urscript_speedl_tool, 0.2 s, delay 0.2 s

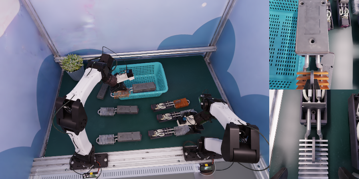R 260 875 344, -52 85 -8, -17 -1 98, 74. L -76 736 519, 59 80 6, 17 -6 -98, 4. Camera 936, -2 82 57, 100 3 0

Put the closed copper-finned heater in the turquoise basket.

speedl(in_tool([0.000, 0.001, 0.000, 0.00, 0.00, 0.00]), a=5) # right
rq_move(45) # right
speedl(in_tool([0.019, -0.142, 0.053, 0.04, -0.01, -0.06]), a=5) # left
rq_move(255) # left
